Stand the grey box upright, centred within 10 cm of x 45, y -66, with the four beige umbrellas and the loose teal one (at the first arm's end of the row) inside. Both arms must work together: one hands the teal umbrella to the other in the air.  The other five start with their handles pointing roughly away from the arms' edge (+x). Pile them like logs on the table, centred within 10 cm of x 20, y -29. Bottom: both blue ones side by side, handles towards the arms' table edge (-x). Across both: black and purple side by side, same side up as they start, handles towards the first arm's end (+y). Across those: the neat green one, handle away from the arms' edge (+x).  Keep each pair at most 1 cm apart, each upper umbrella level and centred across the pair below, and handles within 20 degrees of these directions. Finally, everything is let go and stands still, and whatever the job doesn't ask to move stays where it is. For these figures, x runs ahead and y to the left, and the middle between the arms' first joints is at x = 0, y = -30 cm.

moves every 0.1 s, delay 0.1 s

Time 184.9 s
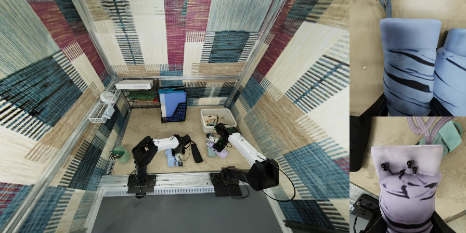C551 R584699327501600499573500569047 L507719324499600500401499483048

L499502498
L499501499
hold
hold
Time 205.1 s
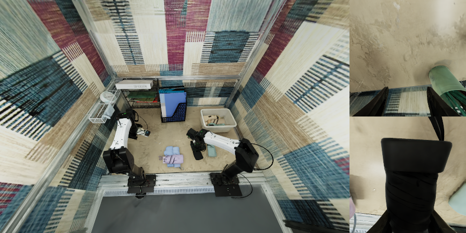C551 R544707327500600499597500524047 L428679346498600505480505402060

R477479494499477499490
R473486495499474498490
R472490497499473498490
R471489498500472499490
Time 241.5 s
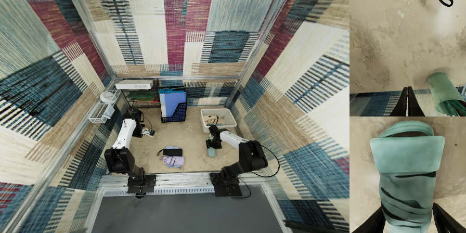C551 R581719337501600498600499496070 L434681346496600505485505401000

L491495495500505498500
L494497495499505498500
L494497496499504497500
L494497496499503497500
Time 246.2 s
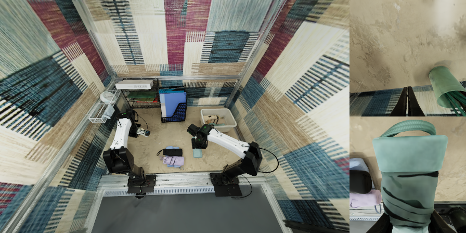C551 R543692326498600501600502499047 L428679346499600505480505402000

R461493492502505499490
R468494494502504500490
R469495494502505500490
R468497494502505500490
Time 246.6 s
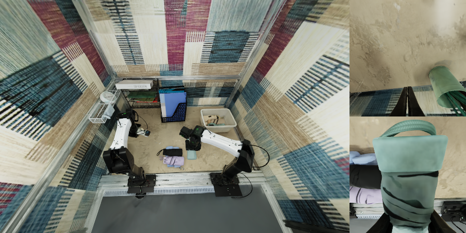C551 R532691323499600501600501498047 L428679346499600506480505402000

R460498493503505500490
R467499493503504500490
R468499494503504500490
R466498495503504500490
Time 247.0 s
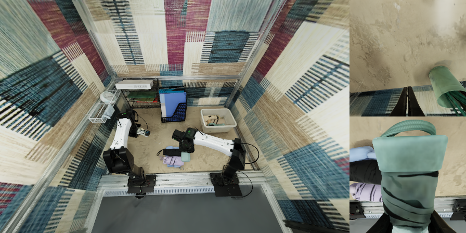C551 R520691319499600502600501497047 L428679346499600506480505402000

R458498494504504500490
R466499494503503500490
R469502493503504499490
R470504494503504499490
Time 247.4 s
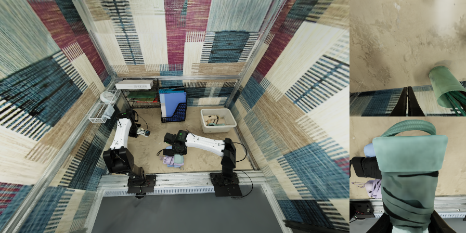C551 R508692316498600503600502496047 L428679346499600506480505402000

R468505495503504499490
R474513495502503498490
R483517497502503497490
R489518499502503497490
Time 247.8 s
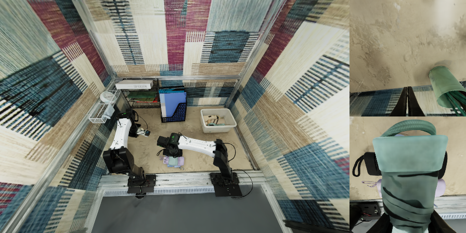C551 R499695314499600503600501495047 L428679346499600506480505402000

R491511501502502499490
R492508503503501500490
R494507503503501501490
R495510503503501501490
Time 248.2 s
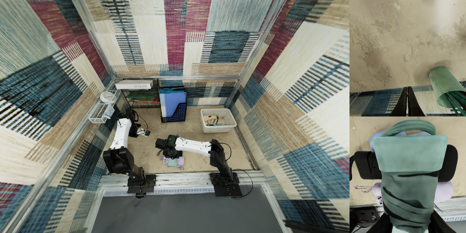C551 R497700313502600503600499494047 L428679346499600506480505402000

R497512503
R499514502
R499511502
R498511502
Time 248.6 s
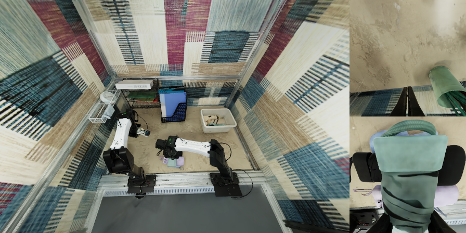C551 R497702313501600503600499493047 L428679346499600506480505402000

R499511502
R499509502
R500507502
R499505502
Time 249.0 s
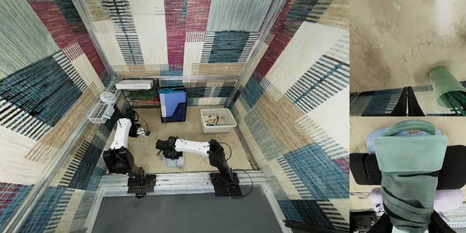C551 R497704313500600503600500493047 L428679346499600506480505402000

R499505502
R500505502
R501505502
R501504501
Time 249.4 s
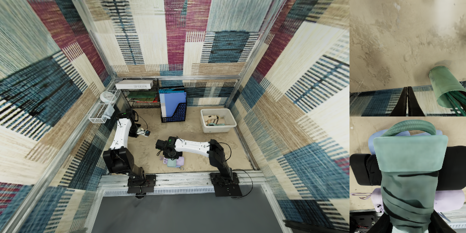C551 R496704314500600504600500493047 L428679346499600506480505402000

R501504501
R501503500
R501502500
hold
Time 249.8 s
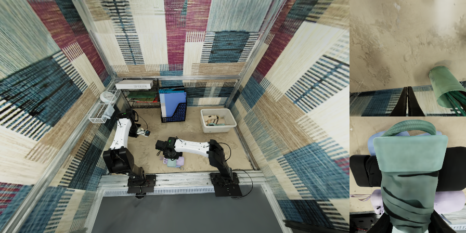C551 R496705314501600505600500493047 L428679346499600506480505402000

hold
hold
R501501500499500499526
R501501500499500499526
R501501500499500499517
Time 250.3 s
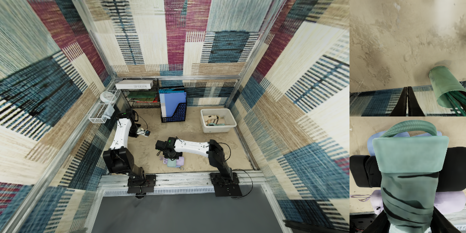C551 R496705314501600505600499493063 L428679346499600506480505402000

hold
R500498500
R500498500
R499491500
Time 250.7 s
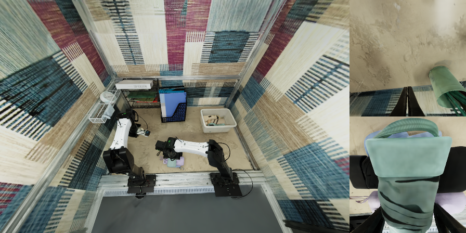C551 R497706314502600505600498493072 L428679346499600506480505402000

R498484500
R498474500
R500469500
R503464499501500502500
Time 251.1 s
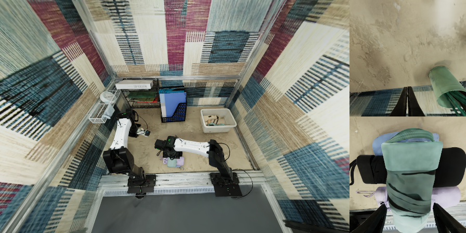C551 R496701314501600505600500493072 L428679346499600506480505402000

R505461499501500504500
R515461501502498505500
R522455504504497507500
R533457508505495507500
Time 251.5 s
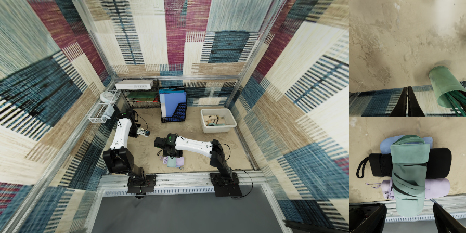C551 R497693314500600506600501493072 L428679346499600506480505402000

R542466512505493505500
R542478514504492502500
R541485515504491501500
R539487514505490500500
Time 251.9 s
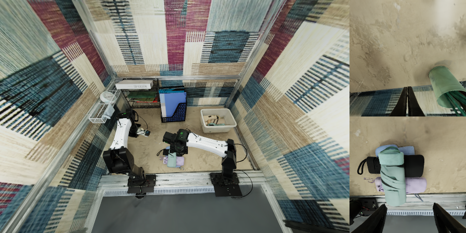C551 R509684317496600508600504497072 L428679346499600506480505402000

R542486514505489500500
R528486511505491502500
R529486511505491502500
R533488512504491501500
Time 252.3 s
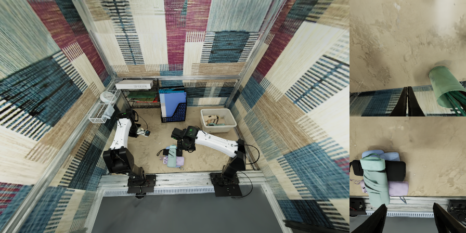C551 R521682321498599510600502504072 L428679346499600506480505402000

R539490512504490500500
R531489511504492501500
R527489508504491501500
R523491507504492501500
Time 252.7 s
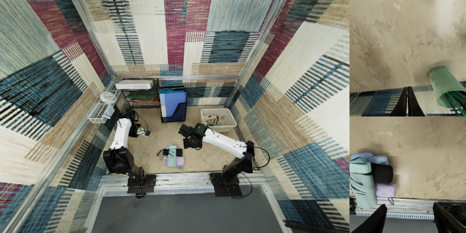C551 R531680325498599512600501509072 L428679346499600506480505402000

R523493506503492500500
R521492506503494501500
R517492504503494501500
R514493503503495501500
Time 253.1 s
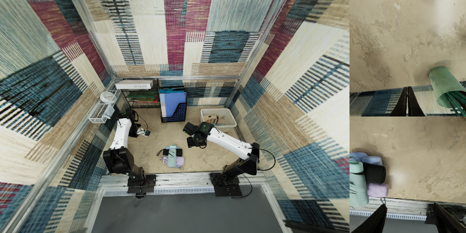C551 R538679327499599513599499514072 L428679346499600506480505402000

R512494502503495501500
R511494502503496501500
R511494502503496501500
R511494502503497502500
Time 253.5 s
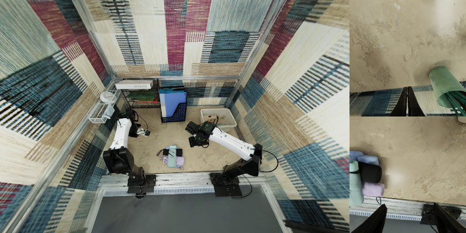C551 R541678328499599513598498518072 L428679346499600506480505402000

R510494502503497502500
R507495501502498502500
R504495501502498502500
R503496500502498502500
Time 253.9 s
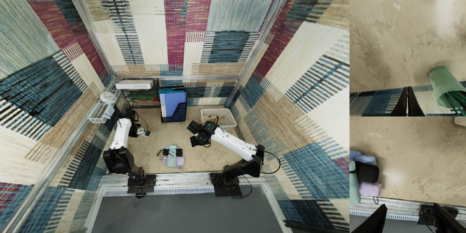C551 R543678329499599514598498519072 L428679346499600506480505402000

R502496500502499502500
R502496500502499502500
R502496500502499502500
R502496500502499502500
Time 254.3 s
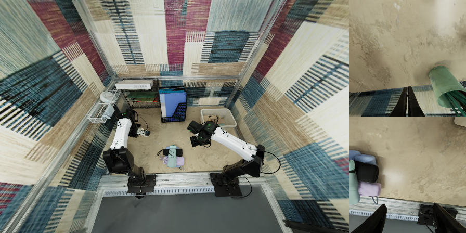C551 R543678329499599514598498520072 L428679346499600506480505402000

R500497500
hold
hold
hold
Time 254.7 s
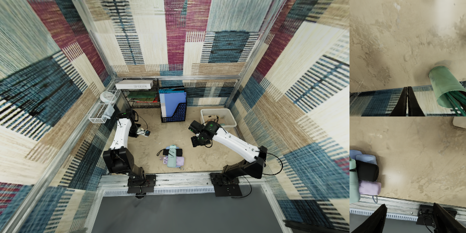C551 R544677328498599515598499520072 L428679346499600506480505402000

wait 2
L500500500500500500540
L500500500500500500540
L500500500500500500540
L500500500500500500531
L500500500500500500523
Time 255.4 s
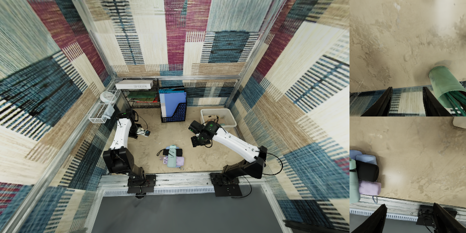C551 R544677328498599515598499520072 L428679346499600506480505402054

L500500500500500500508
hold
hold
hold
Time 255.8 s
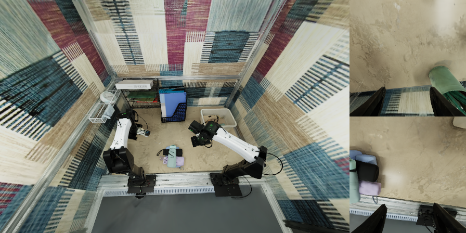C551 R544677328498599515598499520072 L428679346499600506480505402069

hold
hold
hold
hold
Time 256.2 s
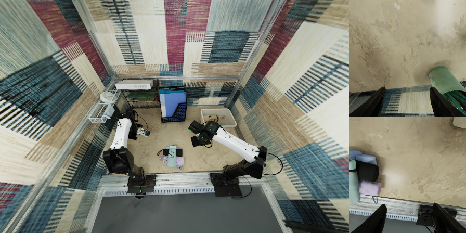C551 R544677328498599515598499520072 L428679346499600506480505402069

hold
hold
hold
hold
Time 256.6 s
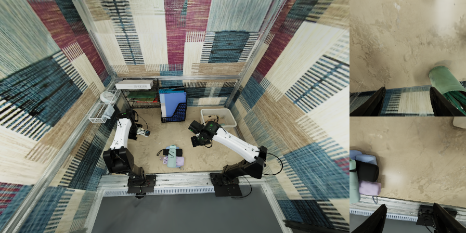C551 R544677328498599515598499520072 L428679346499600506480505402069

hold
hold
hold
hold
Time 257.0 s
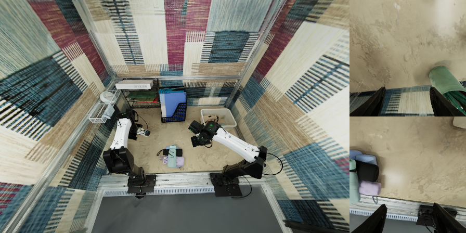C551 R544677328498599515598499520072 L428679346499600506480505402069

done
